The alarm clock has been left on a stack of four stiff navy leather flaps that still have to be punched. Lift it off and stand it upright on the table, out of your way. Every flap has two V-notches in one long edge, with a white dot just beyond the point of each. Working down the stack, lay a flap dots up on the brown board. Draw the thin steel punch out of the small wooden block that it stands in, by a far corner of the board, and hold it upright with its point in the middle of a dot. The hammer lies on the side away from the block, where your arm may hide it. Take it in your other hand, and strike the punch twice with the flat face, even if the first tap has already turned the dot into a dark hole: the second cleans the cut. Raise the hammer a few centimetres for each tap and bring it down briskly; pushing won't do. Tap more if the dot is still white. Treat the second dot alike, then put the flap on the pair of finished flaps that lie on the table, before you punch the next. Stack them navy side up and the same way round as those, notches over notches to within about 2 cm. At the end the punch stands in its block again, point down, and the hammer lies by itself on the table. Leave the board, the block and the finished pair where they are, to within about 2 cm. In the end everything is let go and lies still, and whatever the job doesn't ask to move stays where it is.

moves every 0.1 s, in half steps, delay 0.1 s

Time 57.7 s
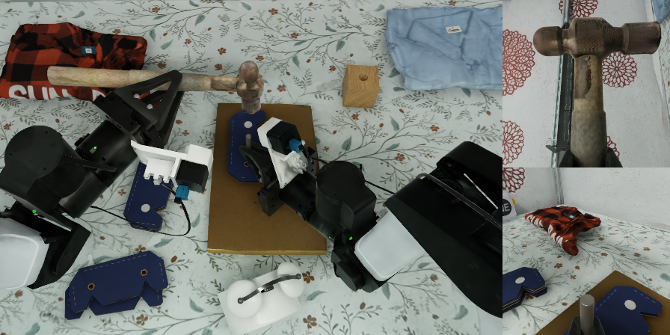C562 R497655343431514571572500570007 L478615344563486577501598517023

R488458567503496502494 L504518587493504505490
R491468603507498504494 L503542614490500506490
R495474616507500504494 L501558622487498507490
R496488585507498504494 L504560583487500507490
R491492552507496504494 L507552545491502504490
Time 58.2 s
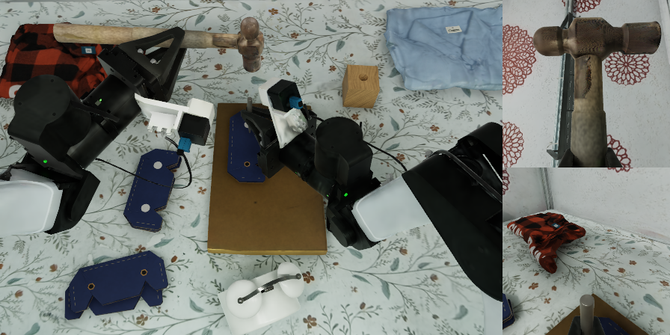C562 R498652359432513572573501568007 L478614360563485577500598519023

R490504517505494503494 L510548515492504502490
R490508501504494500494 L512548507492504502490
R491490500508496502494 L509538505494502503490
R491490500506496501494 L504530505
R493490501 L505526503
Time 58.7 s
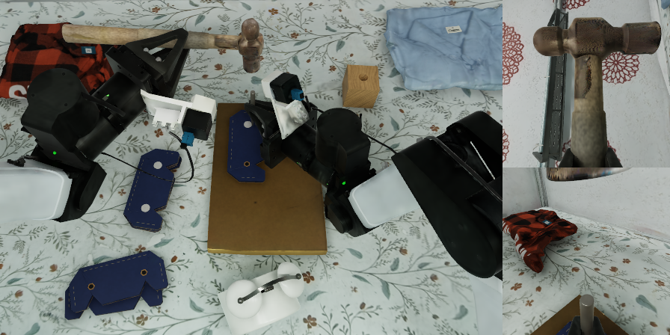C562 R499655363432513572573501568007 L478619364563488577499599516023

R493490501 L505526503
R493490501 L505526503
R493490501 L505526503
R493490501 L504524505
R493490501 L503520504
R493490501 L502510501
